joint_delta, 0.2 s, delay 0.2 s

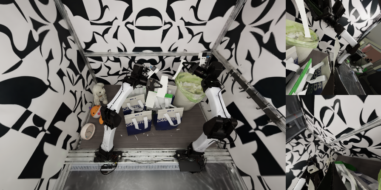R joints -8 98 104 0 -53 51, 485 -239 489, 70 71 6, 53 -46 -71, 0. L joints -27 123 134 -38 77 -9, 351 -69 406, -30 -95 -10, -79 19 58, 0. Camera -118 61 893, 63 -2 -78, -1 -100 1

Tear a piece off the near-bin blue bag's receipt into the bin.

R461591756021738346499 L501490483515485493499
